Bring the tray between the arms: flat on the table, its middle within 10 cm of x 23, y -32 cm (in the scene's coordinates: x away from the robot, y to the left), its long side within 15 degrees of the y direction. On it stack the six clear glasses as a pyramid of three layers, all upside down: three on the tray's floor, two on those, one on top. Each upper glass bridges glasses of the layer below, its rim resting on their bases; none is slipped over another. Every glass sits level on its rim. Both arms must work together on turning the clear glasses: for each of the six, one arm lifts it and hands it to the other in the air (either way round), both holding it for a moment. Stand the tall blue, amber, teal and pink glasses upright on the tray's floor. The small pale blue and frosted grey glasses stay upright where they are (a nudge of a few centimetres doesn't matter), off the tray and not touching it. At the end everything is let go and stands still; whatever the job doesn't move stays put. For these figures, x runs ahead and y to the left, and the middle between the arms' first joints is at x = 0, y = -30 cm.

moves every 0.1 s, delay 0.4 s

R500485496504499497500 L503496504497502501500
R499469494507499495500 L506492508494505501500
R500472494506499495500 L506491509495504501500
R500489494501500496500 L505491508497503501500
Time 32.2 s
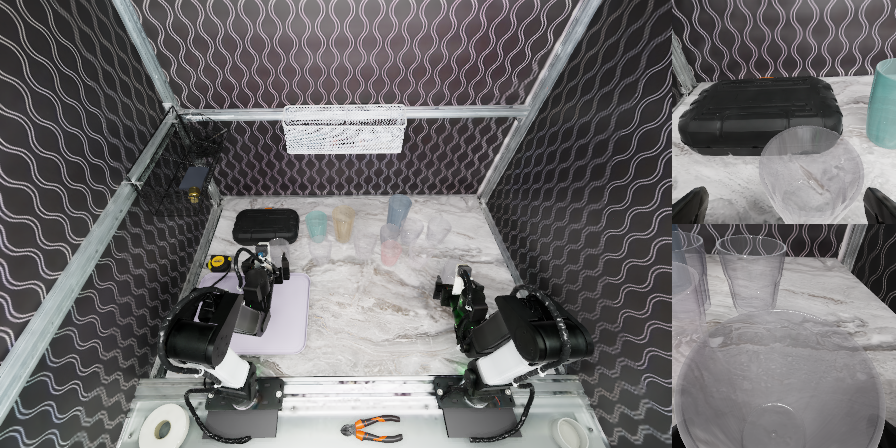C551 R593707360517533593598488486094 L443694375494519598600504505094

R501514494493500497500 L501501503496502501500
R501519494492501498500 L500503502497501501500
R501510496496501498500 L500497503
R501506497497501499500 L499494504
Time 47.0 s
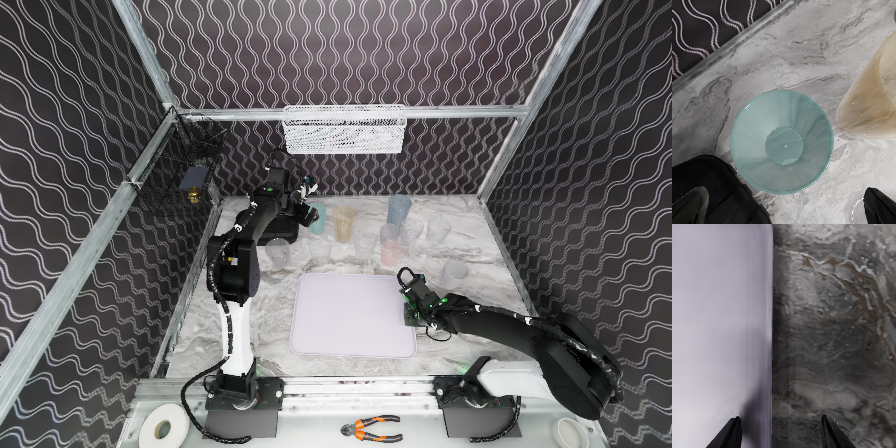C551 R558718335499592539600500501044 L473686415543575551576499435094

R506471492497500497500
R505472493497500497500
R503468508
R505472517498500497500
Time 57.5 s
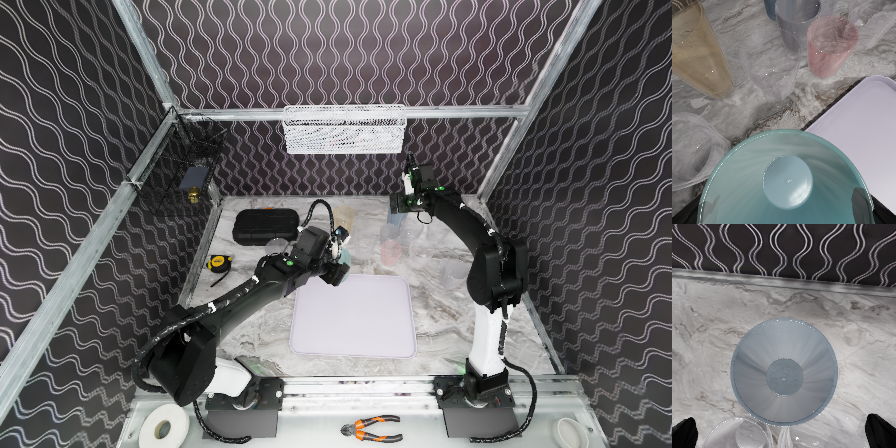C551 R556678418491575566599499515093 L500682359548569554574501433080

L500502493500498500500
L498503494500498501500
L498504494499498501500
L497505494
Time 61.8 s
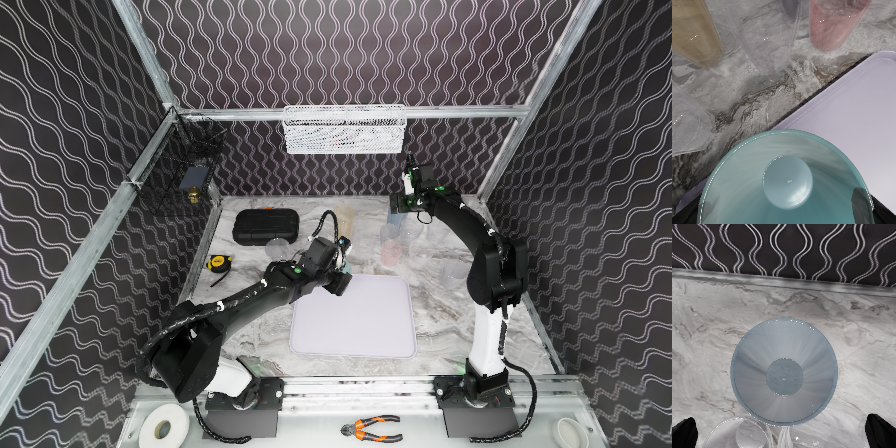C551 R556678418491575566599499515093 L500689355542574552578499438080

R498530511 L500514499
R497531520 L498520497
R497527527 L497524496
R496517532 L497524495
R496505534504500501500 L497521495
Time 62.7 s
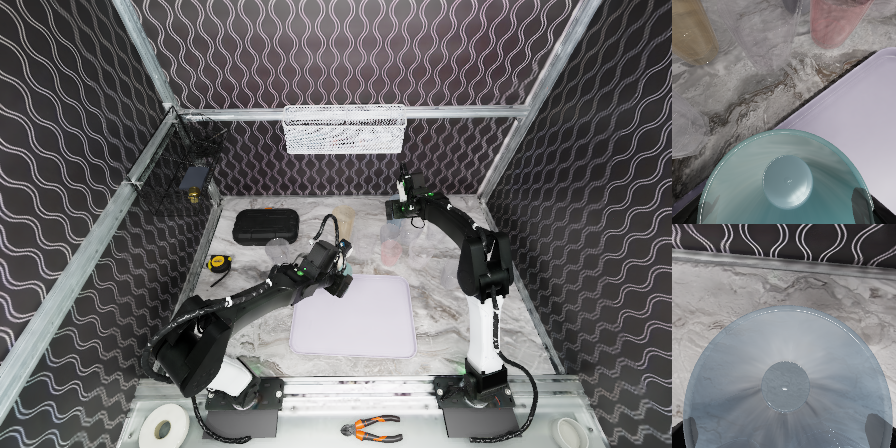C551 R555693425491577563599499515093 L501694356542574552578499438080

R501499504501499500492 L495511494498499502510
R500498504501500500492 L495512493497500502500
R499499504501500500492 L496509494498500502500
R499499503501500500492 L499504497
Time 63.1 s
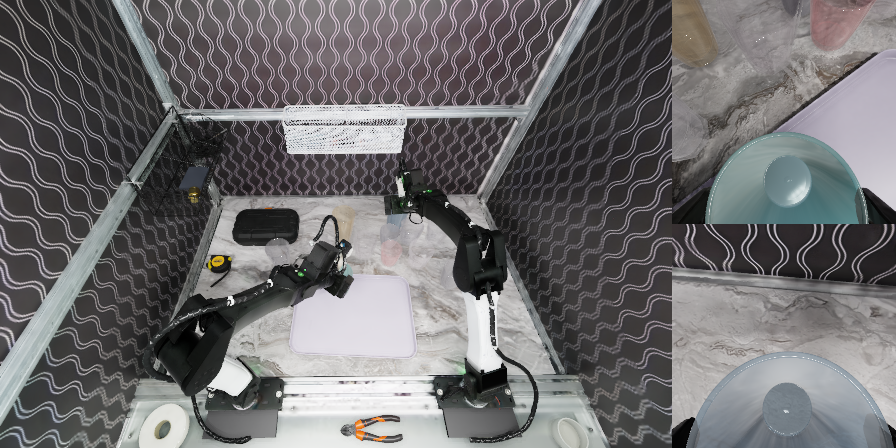C551 R554691428491575565599499515090 L501694357543573553578499438089

R499499502501500500495 L499501498
R499499502501500500495
R500481501506497499506 L490492488498499502500
R500464501511495498500 L481483478496499504500
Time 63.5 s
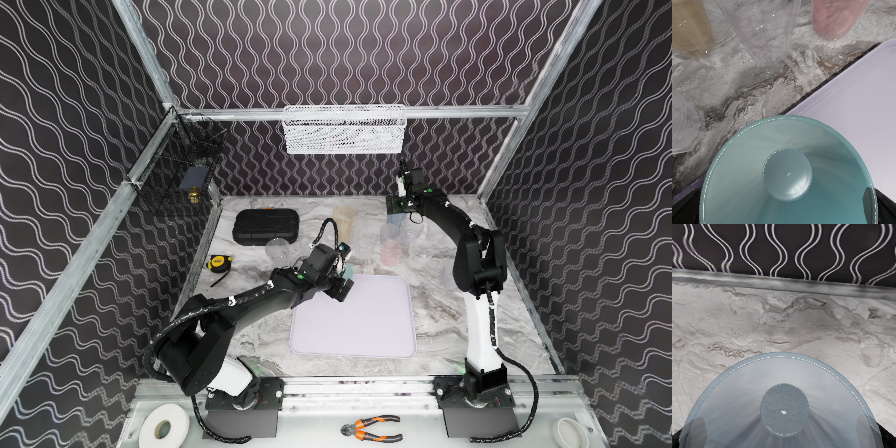C551 R555691428491575565599499515083 L500696355542574552578499438093

R499450497514493498500 L481477481496498504500
R499437492516492499500 L486475490496498504500
R498424490518491500500 L493479500496497504500
R498429493517493501500 L496482503497498503500
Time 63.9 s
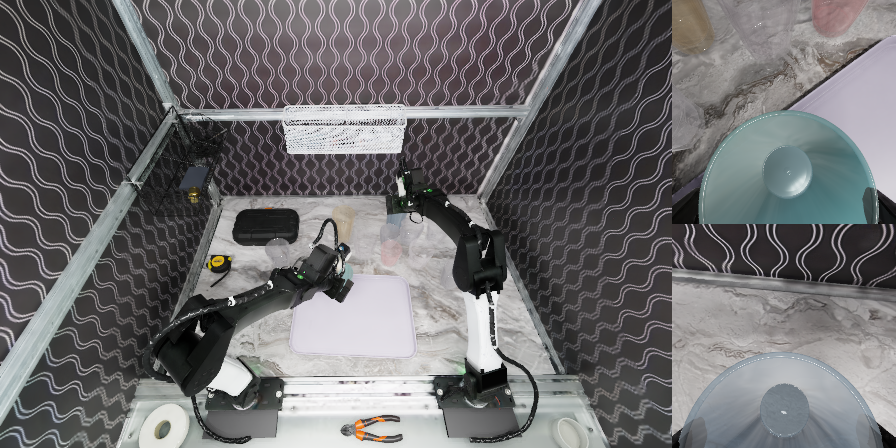C551 R554691428490575566599499516083 L499696354541575551578499438093

R495433491515493501500 L498485512498497502500
R493441487511492501500 L498488520498496503500
R490443482509491501500 L499487528499495502500
R492449482508493501500 L499486524501496501500
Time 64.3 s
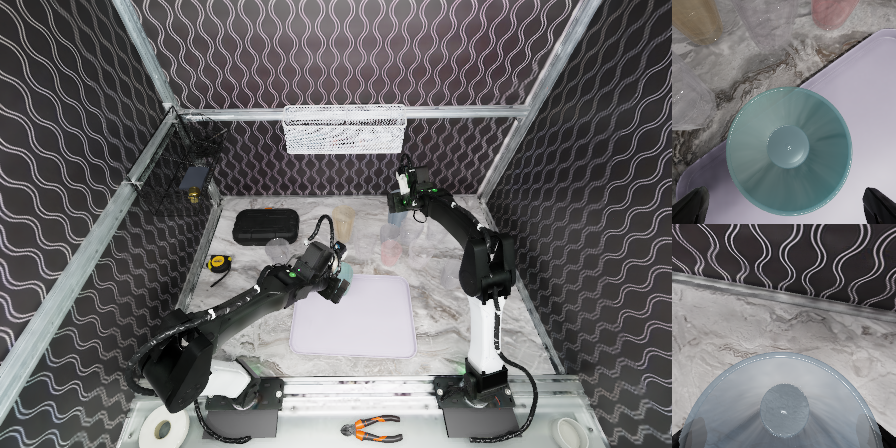C551 R554679426486568572597494524083 L496688351539577550579499439093

R490446476508493502500 L500486529501496500500
R487444469508492503500 L501487535501496500500
R483444462507491503500 L503486544502496500500
R484455467505492503500 L502488533502497500500
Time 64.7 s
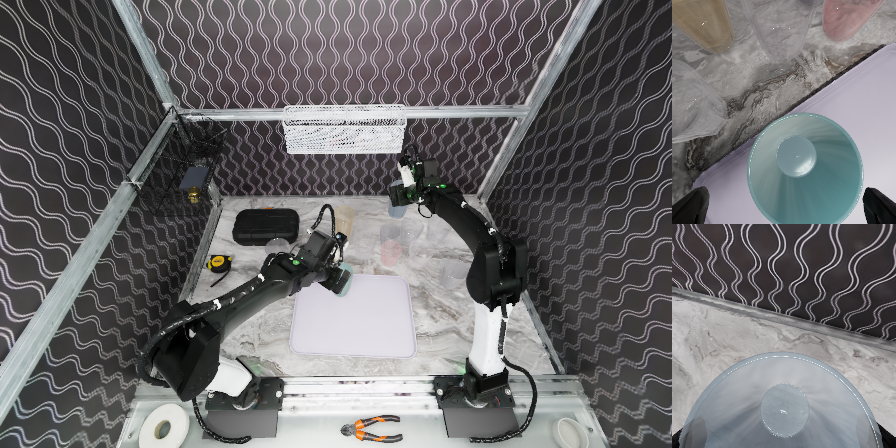C551 R553669423481564574595493530083 L496686358536579550581500442093

R484467463504492502500 L503489532502498500500
R484478459502492502500 L503489536502498500500
R483482451501492502500 L504489545502497499500
R484478460503493503500 L502491536
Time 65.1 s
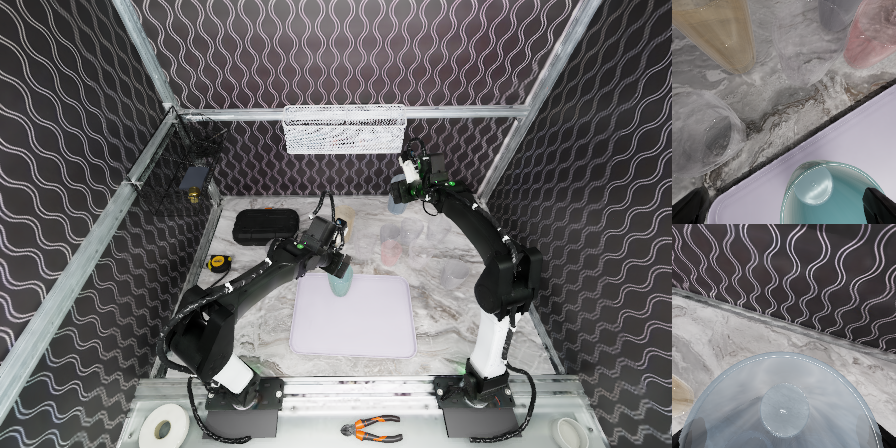C551 R550658417476561576593493535083 L497684367534578552584500446093

R484477460504493504500 L503492534502498500500
R485481458504494504500 L504491536502498500500
R483487453503493503500 L505490545502497499500
R485485463504494504500 L502492536
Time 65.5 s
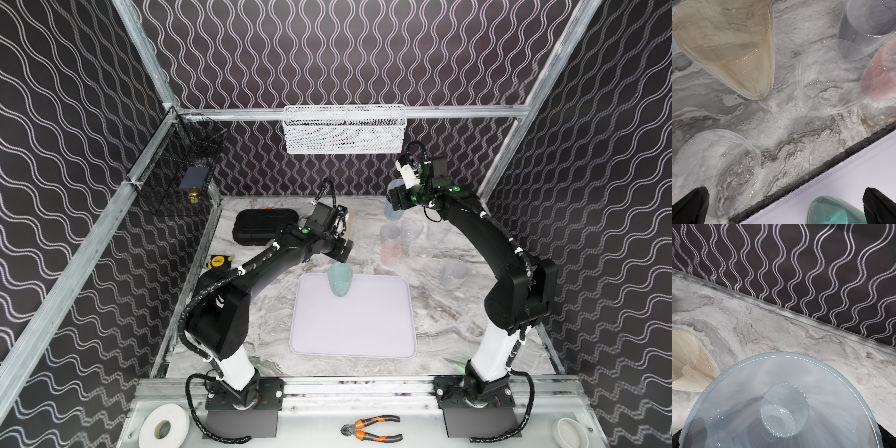C551 R545654404470562573590494543083 L498682381532577555587500451093

R485485464505495504500 L500495532501498499500
R485490463504496504500 L501495529501498500500
R483495457503495504500 L504494535502497499500
R486492467504497504500 L502495528
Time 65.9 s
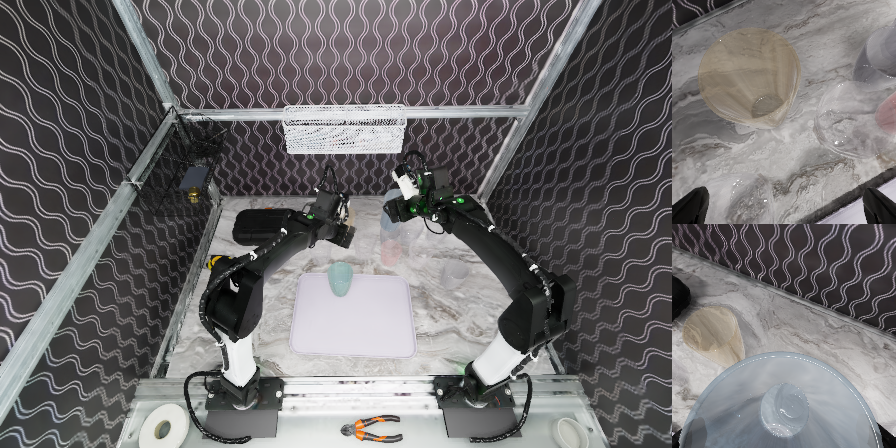C551 R541654394465563570587495548083 L500681391531576558588500453093

R488493470504498505500 L499497516
R487497470504498504500 L497497506
R484504464503498504500 L498496504
R487500471503499504500 L499495505
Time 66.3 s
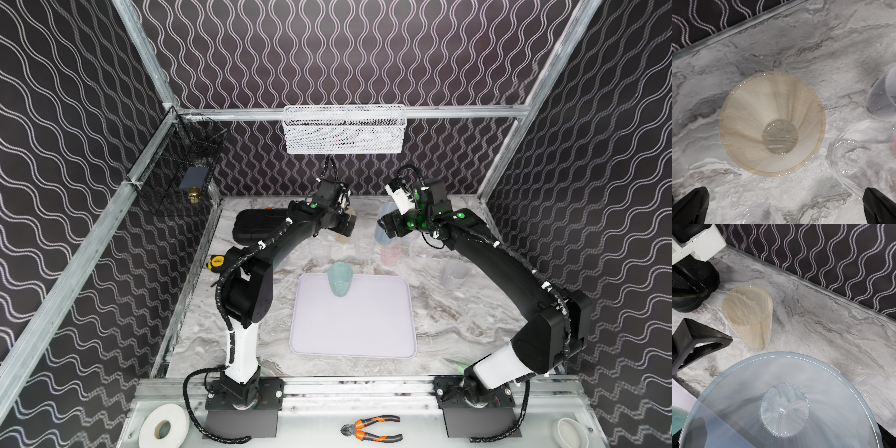C551 R535657380459564565583496556083 L502680402530574560590500456093

R489504476503499503500 L499496505
R489508480503500503500 L499496505
R487517476502499502500 L499498504
R490509482502499503500 L499499502
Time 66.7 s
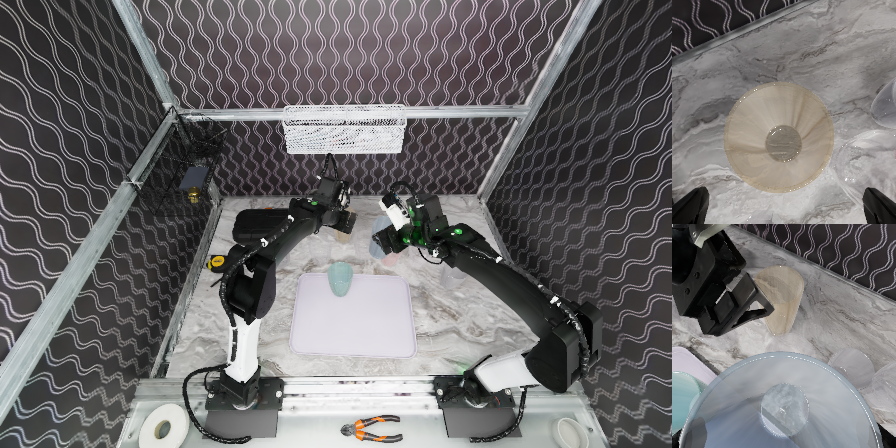C551 R531661371456565562580497560083 L501681403529575560590500456093

R490509486501499502500
R490508489502500502500
R488514487501499502500
R490515488500499501500
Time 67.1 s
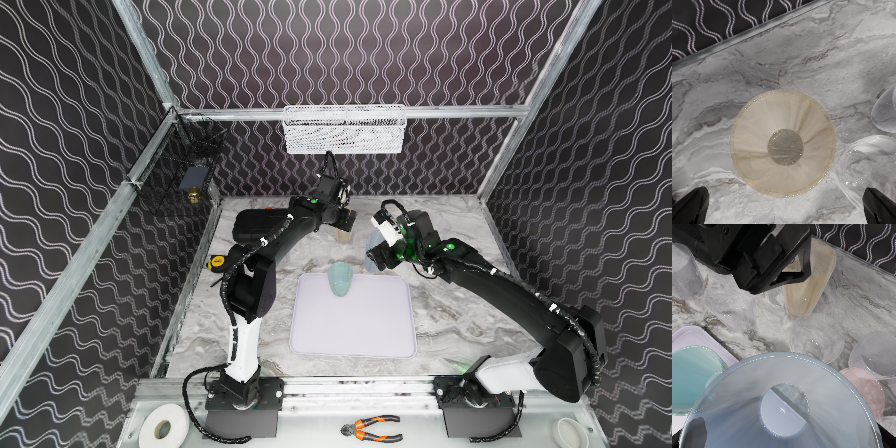C551 R526670362455569557577497564083 L501679404529574560590500457093

R493512492499500501500
R494509496499501501500
R494510495499500500500
R495511495498500500500
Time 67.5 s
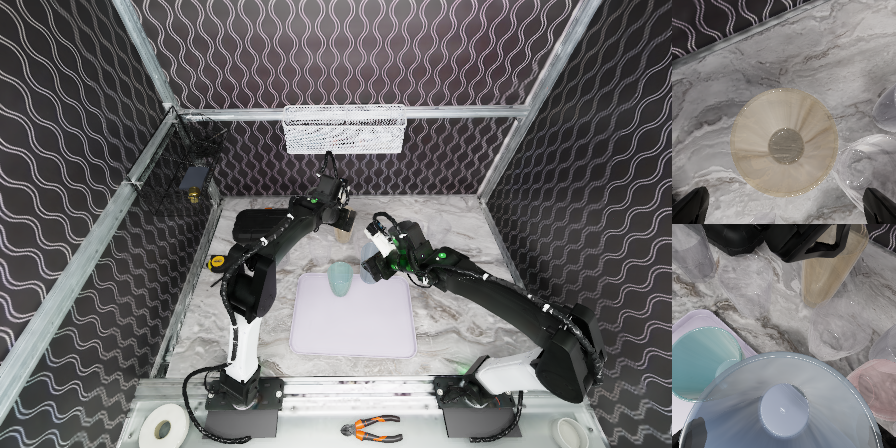C551 R523675358454571554574497567083 L501680404529575560590500457093

R496510495
R496509495499501500500
R496509494499500500500
R496509494
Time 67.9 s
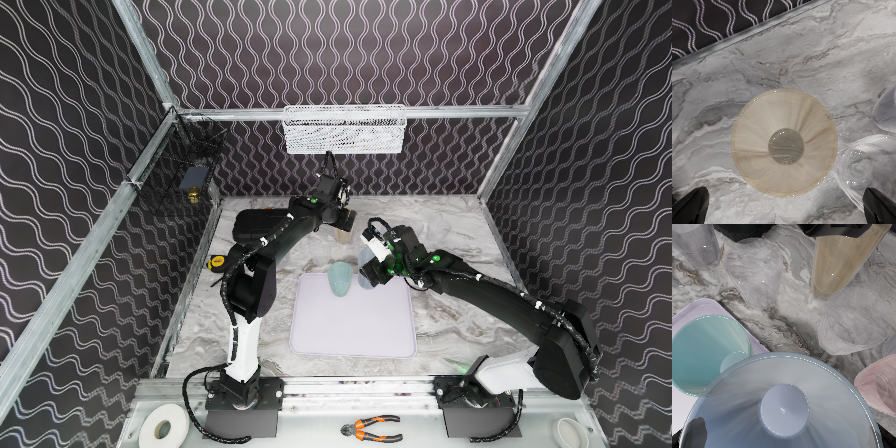C551 R522678357454572552573497568083 L501680404529575560590500457093

R498507495499501501500
R499505496
R499502498
R499501498
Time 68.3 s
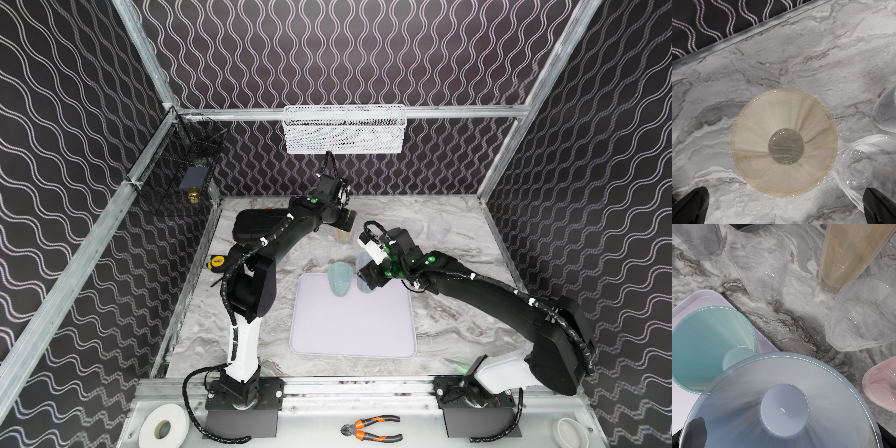C551 R520681356455574549572498569083 L501680404529575560590500457093

R499500498
R499500498
R499499498
R500498499
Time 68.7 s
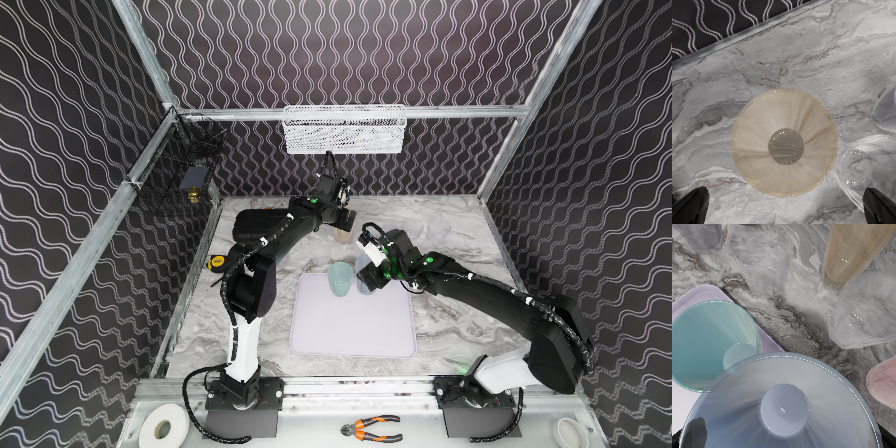C551 R520682356455575549572498569083 L501680404529575560590500457093

R500496500
R500495500
R501496500
R501496500
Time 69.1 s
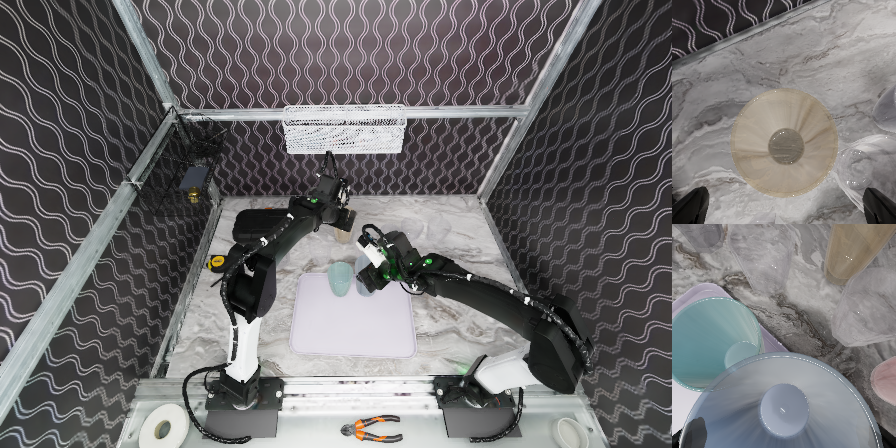C551 R520683355455575548572499569083 L501680404529575560590500457093

R501497500
R501498500
hold
hold
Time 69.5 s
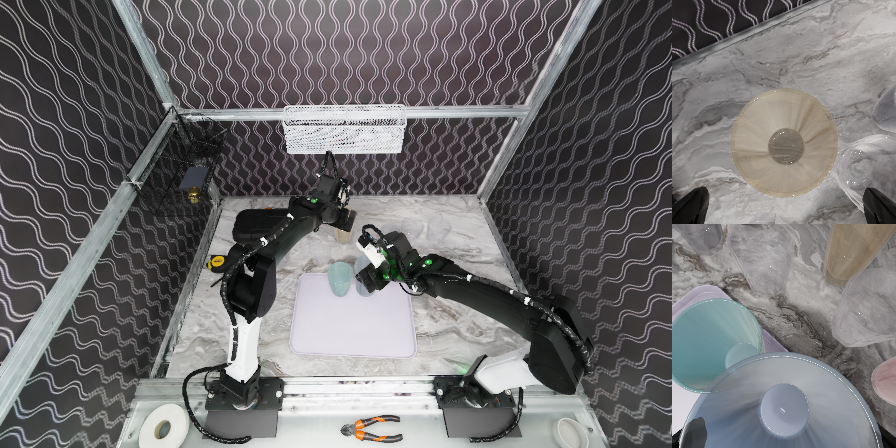C551 R520683355455575549573499568083 L501680404529575560590500457093

hold
hold
R501507499 L502515504
R501514499 L504529508
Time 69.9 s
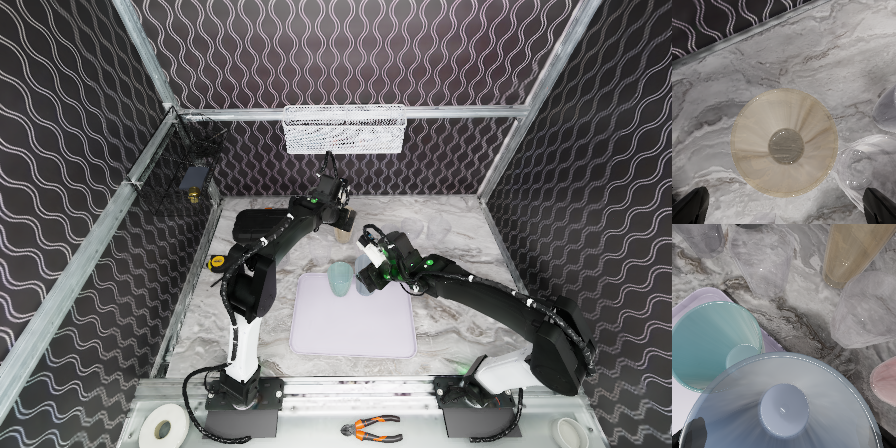C551 R520682355455574550573499568083 L501680404529575560590500457093

R501513499 L503530508
R500513500 L505535511
R498512503 L507531516
R498513503 L510521520
R498512503 L511511523
R497509503 L507499516
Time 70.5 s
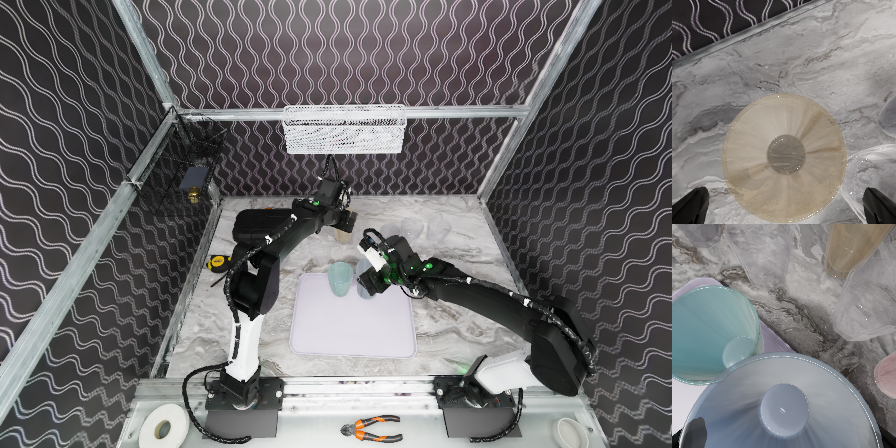C551 R521686354455575549573499568083 L502685406529574561590500457093

R497507503 L503495507
R498506503499500499514 L499498499500500500495
R499508502499500498511 L499501498499500500495
R499508501498500498508 L498500498499500500492
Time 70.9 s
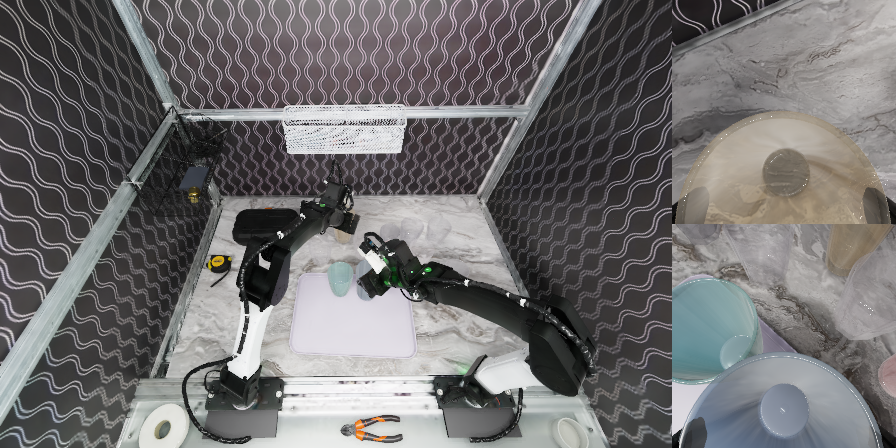C551 R521689354455574550573499568083 L505693412529575560590500457093

R500509500498500498500 L498500498499500500492
R500507499 L498500498499500500492
R501503499 L499500498499500500492
L499500498499500501495
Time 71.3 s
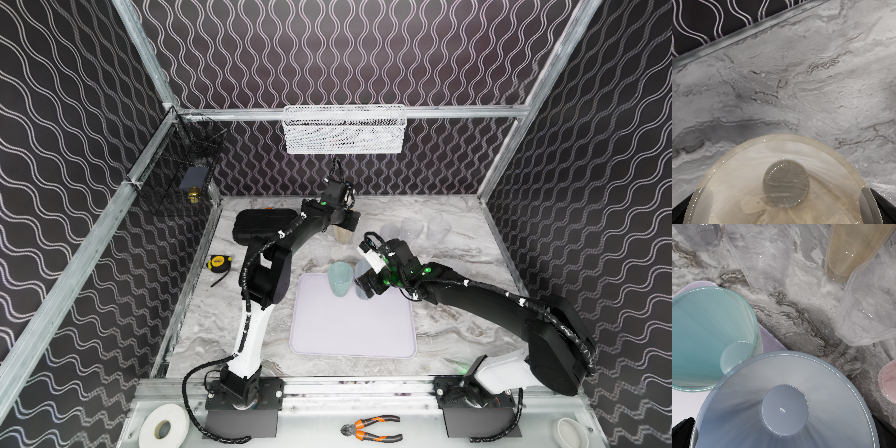C551 R520689355454573551573499568093 L506692414529574561590500457087

L499500498499500501495
R510492489497500498500 L496484493502502499506
R519483478496500496500 L493468489504504498500
R527476475496501495500 L490455484505505497500
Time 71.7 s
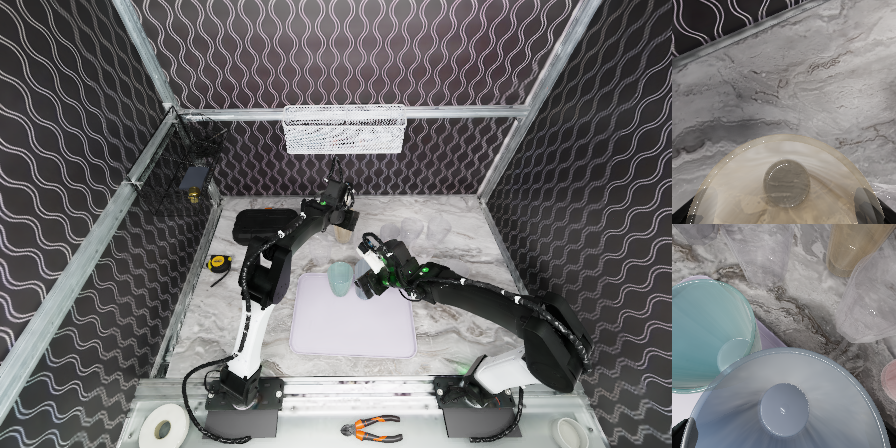C551 R520690355455574550573499568093 L506692414529574561590500457083

R529470477497502497500 L491442484507506496500
R529473481497503497500 L494434485509506495500
R524484486497503496500 L497445489509506495500
R529489494496503496500 L497452485507506496500
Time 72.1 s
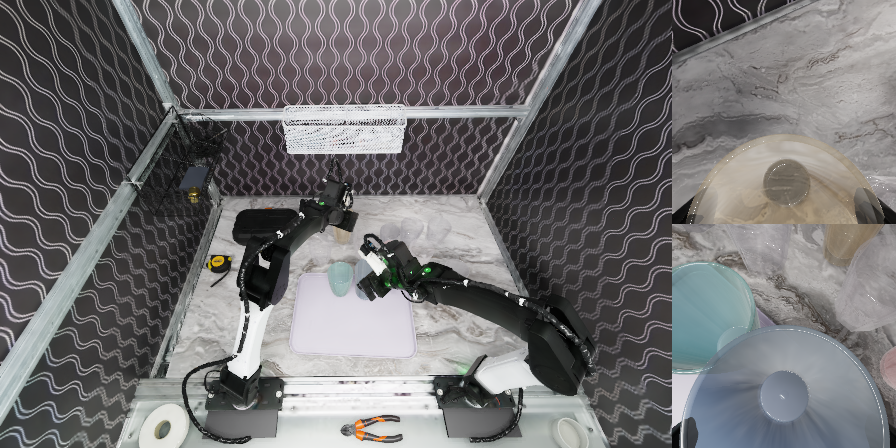C551 R523689352457577548573499568093 L504691412530575559590499456083

R535489501496504497500 L495456483506506497500
R540486506497504497500 L492454479505506498500
R529485502 L494457483505505498500
R527489505499500499500 L492456479506505497500
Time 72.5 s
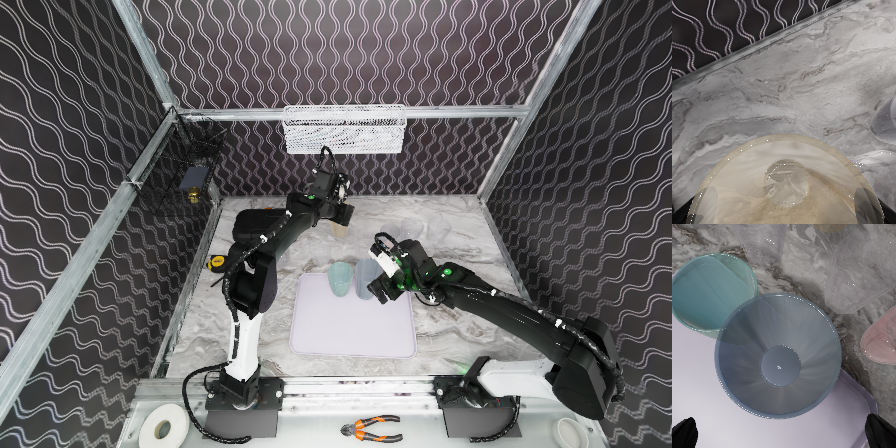C551 R529682346459578547574498567093 L501676408535571562588499452083

R530494511498500500500 L490456476506506497500
R535496517497500500500 L487454471506506497500
R527495514 L489460476506505497500
R521500514498498500500 L487467472507505497500
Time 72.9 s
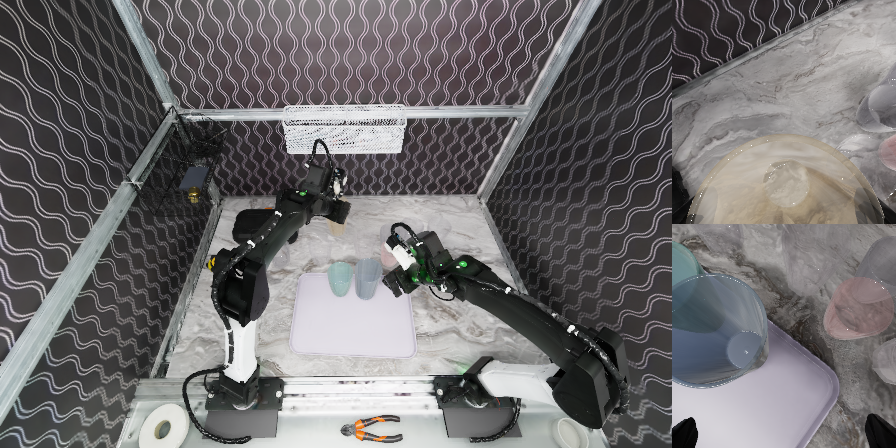C551 R541680350466581548579496561093 L498666402538570561585498448083

R521505516497498500500 L485476468506506498500
R525508522497499500500 L482480463506506498500
R521505519 L487477473507506498500
R518504520499498501500 L488479472509506497500
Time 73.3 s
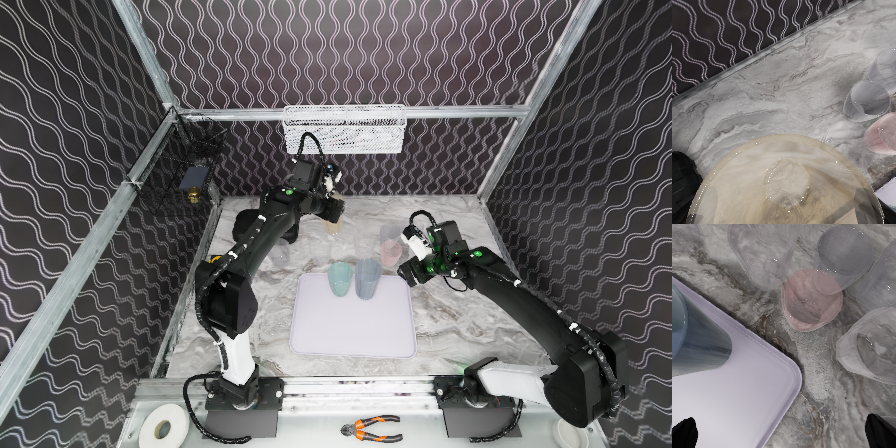C551 R552680357470582549582497556093 L494657396541568561584498446083

R518504524500498501500 L487485470509506497500
R521506530501499502500 L483492464508506498500
R518504525 L488487474509505497500
R515504523501499502500 L491489477510506497500
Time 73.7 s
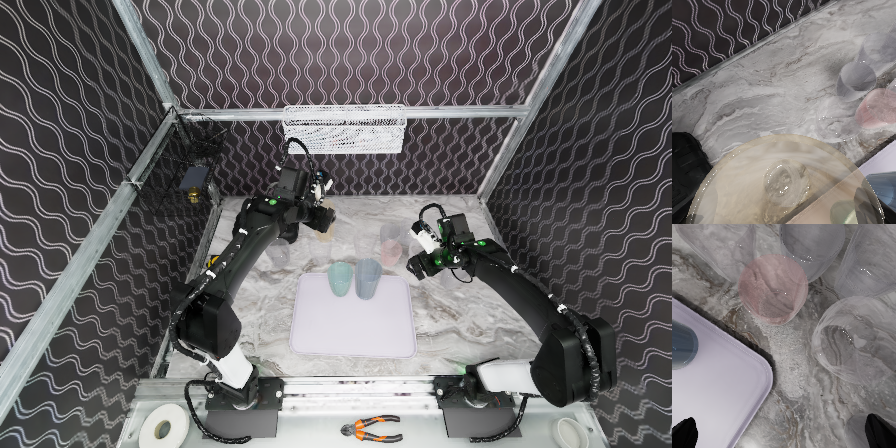C551 R561684363473585546584498554093 L487653384543567561582499442083

R513503525502499502500 L491497476510506497500
R516506529501500501500 L488506471509506498500
R512504521 L493500480508505498500
R505500512 L497502486509506498500
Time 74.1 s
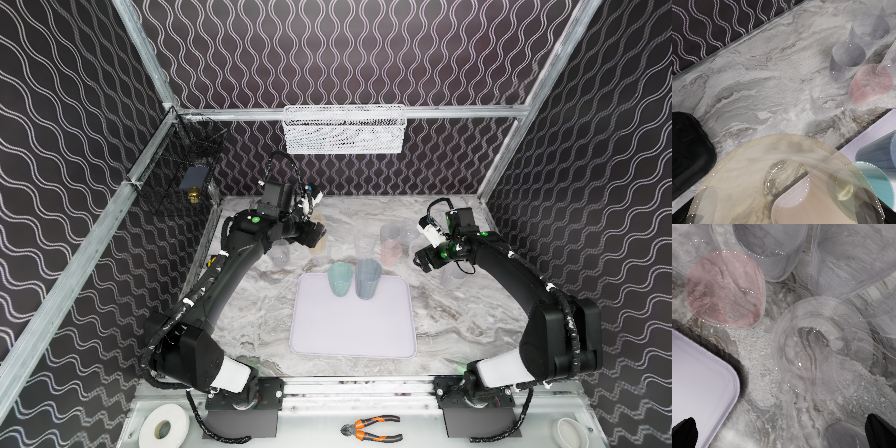C551 R568688370475586545586498552093 L481655374545567560580500440083

R499494505502498502500 L500510489508506498500
R498493503503498502500 L498524484506506499500
R498493503502498502500 L502529487503507500500
R497493502502498502500 L506523494504507500500
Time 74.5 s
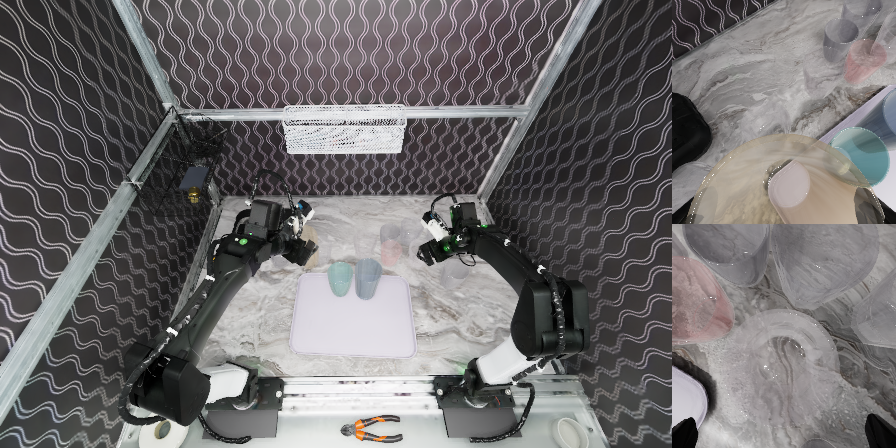C551 R573692377477587544587498550093 L476660364546566559578501438083

R497494501502498502500 L509518499504507500500
R498496500 L509512502504506500500
R499497500 L510511502503506500500
R500497500 L510511503501505500500
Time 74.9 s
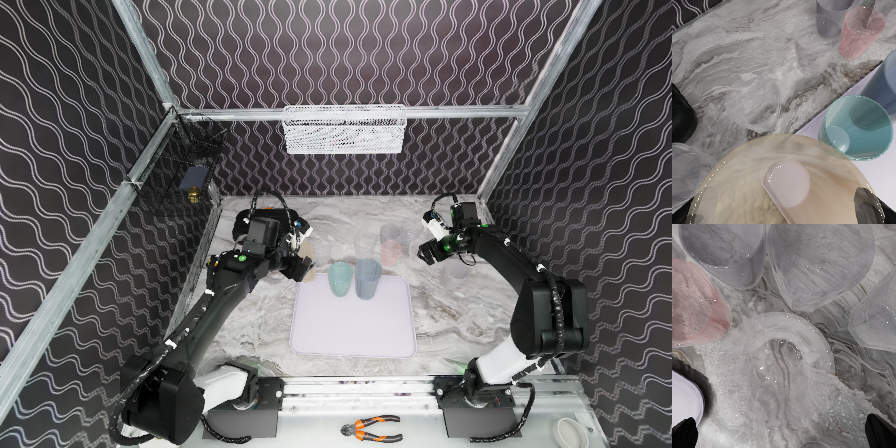C551 R573692378476586545586498550093 L474671358547569555576500435083

R500497500 L510512502500505501500
R501497500 L510510501500505501500
R501498500 L509508501501505500500
R501498500 L507508501501504500500
